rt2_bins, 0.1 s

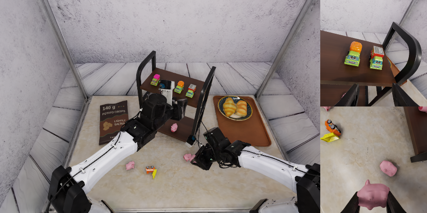R 245 -78 96, 25 49 -84, 81 -58 -9, 35. L 364 6 363, 78 -60 -20, -52 -79 34, 47. Camera -147 86 893, 67 0 -74, -1 -100 0

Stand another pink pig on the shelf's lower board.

0 132 130 142 145 118 125 159 121 133 125 113 141 121 109
